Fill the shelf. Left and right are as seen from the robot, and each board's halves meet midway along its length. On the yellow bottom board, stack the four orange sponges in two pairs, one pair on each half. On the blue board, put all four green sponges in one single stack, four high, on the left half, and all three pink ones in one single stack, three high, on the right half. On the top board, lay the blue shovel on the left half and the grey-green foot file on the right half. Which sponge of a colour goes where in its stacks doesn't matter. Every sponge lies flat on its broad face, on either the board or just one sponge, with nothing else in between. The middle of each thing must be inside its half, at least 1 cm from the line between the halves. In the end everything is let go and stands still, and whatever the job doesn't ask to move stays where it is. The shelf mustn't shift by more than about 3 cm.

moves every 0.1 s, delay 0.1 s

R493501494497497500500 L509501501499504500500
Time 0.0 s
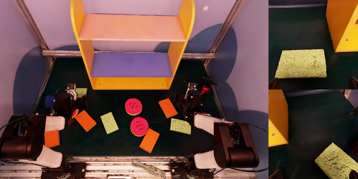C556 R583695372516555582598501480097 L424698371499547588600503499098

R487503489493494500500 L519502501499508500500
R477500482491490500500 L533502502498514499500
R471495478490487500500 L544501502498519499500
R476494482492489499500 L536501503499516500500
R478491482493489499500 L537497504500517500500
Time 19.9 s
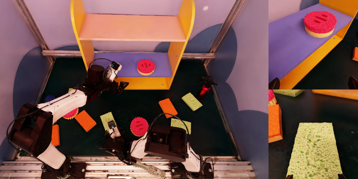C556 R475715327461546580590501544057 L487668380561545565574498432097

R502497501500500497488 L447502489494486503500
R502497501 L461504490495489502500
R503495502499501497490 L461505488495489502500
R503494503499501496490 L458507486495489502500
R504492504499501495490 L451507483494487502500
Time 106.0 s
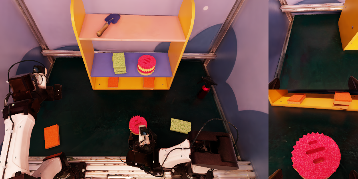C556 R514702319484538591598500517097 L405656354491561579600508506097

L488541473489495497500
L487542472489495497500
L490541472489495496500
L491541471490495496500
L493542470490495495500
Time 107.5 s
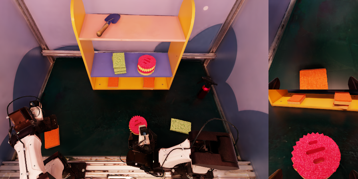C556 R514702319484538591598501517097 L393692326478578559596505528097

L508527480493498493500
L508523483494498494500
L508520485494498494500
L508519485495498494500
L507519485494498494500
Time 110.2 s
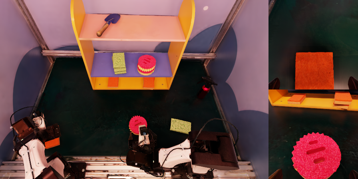C556 R514702319484538591598501517097 L394705319482584551594500534097

L487512519504498505500
L491512513503498504500
L493511509502499503500
L494508507502498502500
L496508504501499501500
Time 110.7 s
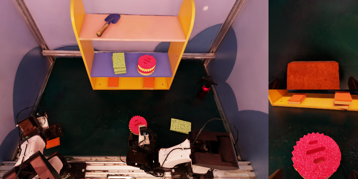C556 R514702319484538591598501517097 L394713322483585550594499533097

L497504503
L496500503
L496499503501499502479
L496499503501499502479
L496498503501499502460
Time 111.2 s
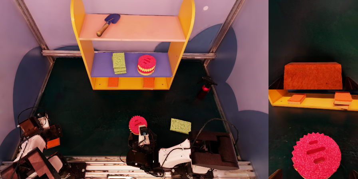C556 R514702319484538591598501517097 L394715322483585550594499533082

L496498503501499502466
L498497502500499501481
L500496501499499500489
L500492505499500499489
L499489510499500499489
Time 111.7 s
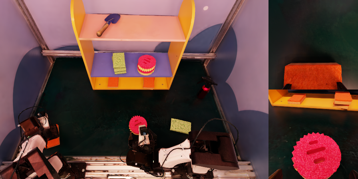C556 R514702319484538591598501517097 L394715323482585550594500534055

L498482523500502501490
L497477534501503502490
L500477541502504502490
L501479543502504502490
L500485531502502501490
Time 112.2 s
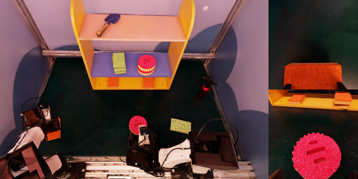C556 R514702319484538591598501517097 L396710333486585550596500527055

L502486533503502502490
L505486537503503502490
L505487533503503502490
L506486537504503502490
L509488538504503502490
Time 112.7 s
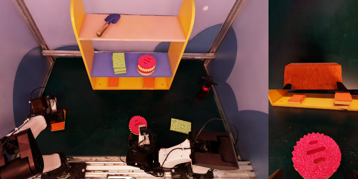C556 R514702319484538591598501517097 L400708344490586551598500520055

L507489534504503501490
L511490536504503501490
L513490538504503501490
L511491534504502501490
L516492536505503501490
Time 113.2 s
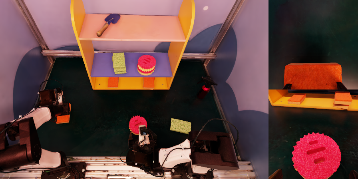C556 R514702319483538591598501517097 L406708355494585552599500513055

L517493536505502501490
L515494534504502502490
L519496534504503501490
L521499533503503501490
L517499527503502501490
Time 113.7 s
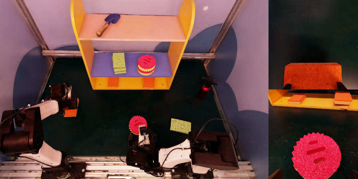C556 R514702319483538591598501517097 L415710365497585553600499506055

L516499525503502501490
L513499522503502501490
L512499523503502501490
L512500521503502501490
L507500515502501500490
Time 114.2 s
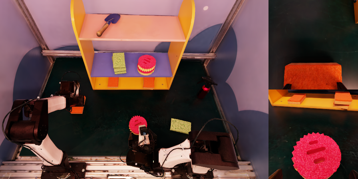C556 R514702319483538591598501517097 L423714371500585552600499500055

L504500512
L501497511
L500497510
L500497508
L500496507
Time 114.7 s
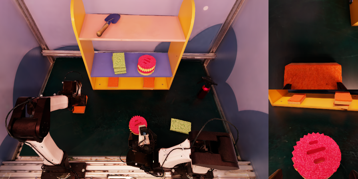C556 R514702319483538591598501517097 L424715373501585553600499499055

L500496507501500501540
L500496507501500501540
L499492504500500501529
L498489499499499501505
L499479499504500501500
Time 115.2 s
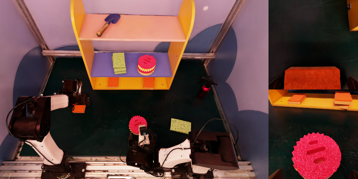C556 R514702319483538591598501518097 L425714375501585553600499499096

L499468499510500500500
L499464496515500500500
L499468490517500500500
L499479485515500500500
L499484485514500500500
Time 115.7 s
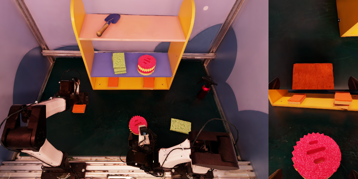C556 R514702319483538591598501518097 L424706372500578562600500500097

L499485486515500500500
L500484488516500500500
L500484489516500500500
L500485490517500500500
L500486491518500500500
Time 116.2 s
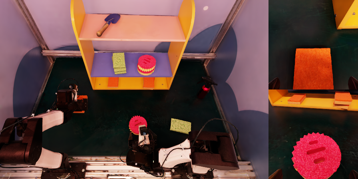C556 R514702319483538591598501518097 L424705365500570572600500500097

L500487492518500500500
L500493492516500500500
L500496493514500500500
L500495497512500500500
L500497499508500501500
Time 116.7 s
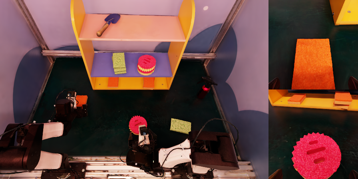C556 R514702319483538591598501518097 L424707359501561579600500500097

L500500499504500501500
L499503496502500501500
L499506494500500500500
L499508493499500500500
L499508493499500500500
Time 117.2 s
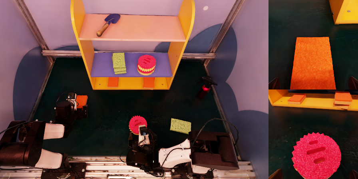C556 R514702319483538591598501518097 L424708358500559581600500500097

L499507493499500500500
L499507492498500500500
L499504494
L499503495
L499503495
L499503495
L499503495
L499503495
L500503495
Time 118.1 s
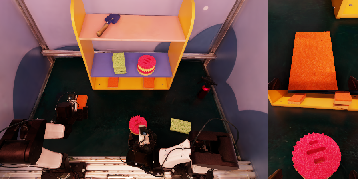C556 R514702319483538591598501518097 L424711357500561579600500500097

L500501497
hold
L500497501
L501497502
L501497502
L500497502
L500497501
L500497501
L501498501
hold
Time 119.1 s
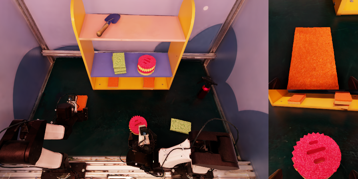C556 R514702319483538591598501518097 L424712356500562579600500500097

hold
hold
hold
R496501503500499501500
R492503506500498503500
R488505510500497504500
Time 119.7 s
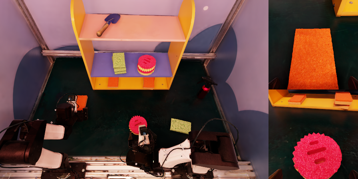C556 R513702319483538591598502518097 L424711356500561579600500500097

R488509514500497504500
R492514517
R495517518501497500500
R499520517501498499500 L499501501501500500500
R501523516501499498500 L499501502502500500500
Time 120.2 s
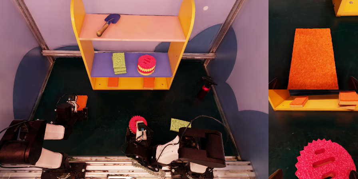C556 R510705326481536591598507518097 L424711356500561579600500500097

R503522512500499497500 L499503503
R504525509498499496500 L498507502501500501500
R507529504496498494500 L498510500500500501500
R509532502494498492500 L498512498498500500500
R510532499492497492500 L499508499
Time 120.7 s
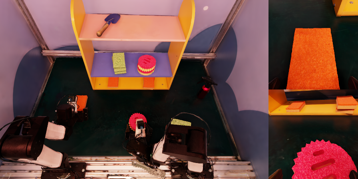C556 R510706331484530594599506515097 L424713356500560580600500500097

R510533498491496492500 L499505500
R510533497491496492500 L499503501500500501479
R510533496491496491500 L499503500499500501479
R510532495490496491500 L499504499499500501460
R510532495490496491500 L500503499499500500466
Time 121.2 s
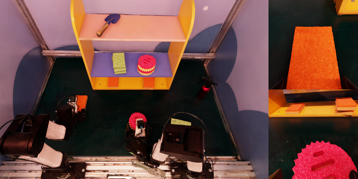C556 R510706332485528595599507514097 L424713356500560580600500500070

R510532495490496491473 L500503497497500500481
R510531495490496492473 L500502495496500501489
R507529494490494491485 L502496498497499501489
R504525493489493491500 L504489502499499502489
R502523495489493489500 L512480511505499503490
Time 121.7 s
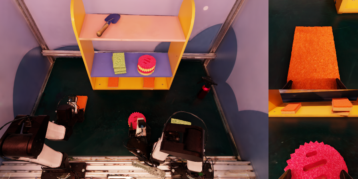C556 R512706333488529595599505511071 L424713355500561579600500500055

R501520498488493488500 L519472519510500503490
R501519499489494489500 L515474519510499502490
R498511506490495490500 L517475519511499500490
R496504513491495490500 L521476518511499500490
R495493520493497491500 L527479515509500500490
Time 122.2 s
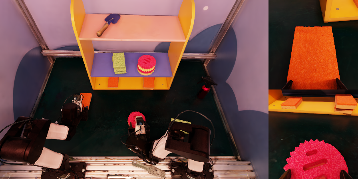C556 R511706335487535593599500514071 L432709358502556583600504495055

R495484524495498492500 L525483512507500500490
R495478525497498494500 L519487509505499499490
R496473526498499496500 L519490508504498499490
R499472526499499496500 L521491509504499499490
R500470526499499497500 L523491510505499499490
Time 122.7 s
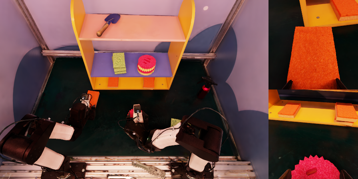C556 R509697346490538592599497512071 L443706359507553585599505489055

R499479517499499497500 L515490510505498499490
R501478517500499497500 L514487513506496498490
R502475518500499497500 L516484518508495498490
R506468524501500498500 L521482521509494498490
R503471519 L515484518508494498490
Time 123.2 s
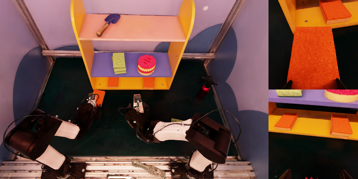C556 R510687355493538592599495509071 L451706361508550586599506487055

R503470517501499500500 L512482520509493497490
R505471517501499499500 L511480523510492497490
R509465521502500499500 L516479526511492496490
R506470517 L513480522509493496490
R507468515502499500500 L512480521509492496490
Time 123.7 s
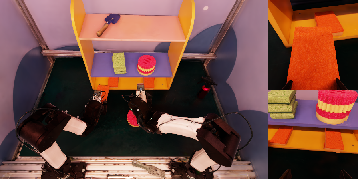C556 R514675363496535594600496506071 L458703367506543590599506490055

R509468514502499499500 L511481521509491496490
R513461518503500500500 L515482522510491495490
R509467514503500501500 L511485518509492496490
R507469511503499501500 L511486516508492496490
R506474509503499500500 L512488515507492496490
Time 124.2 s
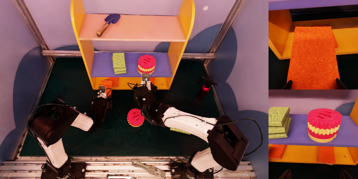C556 R518663369499532595600497502071 L464700374502536593600505496055

R508474509503500501500 L515488515507493495490
R508473509504500502500 L513490513507494495490
R504478506503499502500 L507491510505495496490
R502480505503499502500 L506493508504496497490
R501482505503499502500 L507494507503497498490
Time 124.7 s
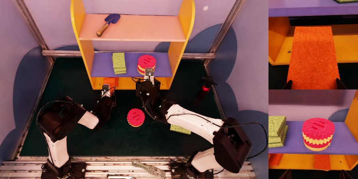C556 R522657372501530596600497500071 L468699377499531595600502500055

R502481505503499503500 L508496506502497498490
R502480505504499503500 L508498505502498498490
R502479504504499503500 L508498505501498498490
R501479504504499503500 L507499505
R501480504504499504500 L508498506
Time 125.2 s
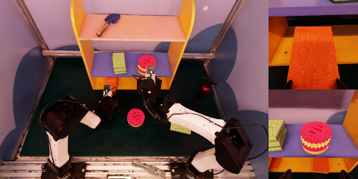C556 R523654373501528596600498499071 L471699378500531595600502500055

R500483504504499503500 L505498505
R500486503503499503500 L503498504
R499487502503499502500 L501497503
R499487502503499503500 L501497503
R499487502503498502500 L502497503
R499487502503498502500 L502497503
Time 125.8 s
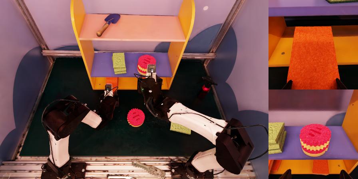C556 R523653373501527596600498499071 L472699379500530595600501500055

R498487502503499502500 L501498502
R498490502503499502500
R498494501 L499503500
R499498500 L499503500
hold
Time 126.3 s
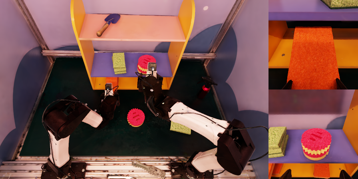C556 R523650374500525597600500500071 L472698379498529596600500502055

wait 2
R500503500
R501503500
R500503500
R500503500
R501503500
R501503500
R508507501497500498500 L502501506500501501490
R516510502495500497500 L503503513499502501490
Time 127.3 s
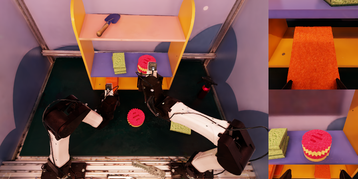C556 R523649374499524597600501500071 L472699379498530595600501502055

R529515502492501495500 L504505522498503502490
R537520500489501494500 L504507527497504503490
R528520498490500494500 L501508522497504503490
R529520497490500494500 L501507521497504503490
R531521496490500494500 L501507522498503503490
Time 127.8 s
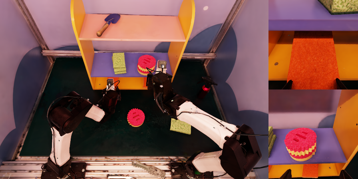C556 R535650376504529596600499496071 L474699388499530595600500501055

R531520496491501495500 L501505522498503502490
R534518495491502496500 L500503522500502501490
R534518493490501496500 L499502520501502501490
R530518493491501497500 L500502517
R532520490490502497500 L500502513501502500490
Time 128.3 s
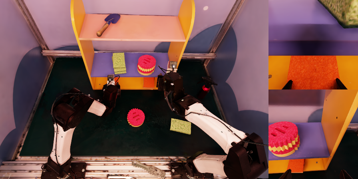C556 R550653376509536593600495492071 L473700397499530595600500502055

R532522488489502497500 L500502511502501500490
R527521489490501497500 L500502508
R529521487490502498500 L500504507
R530522485489501499500 L499504505501501501490
R525521486490501499500 L499501505
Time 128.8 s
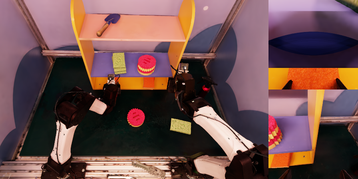C556 R563656373515542590599493487071 L473703399498531595600500502055

R526521484490501499500 L500498505
R526523481489501500500 L500497504
R522522484490501500500 L500496504
R524522481490502500500 L500496504
R524524478489502501500 L500496503
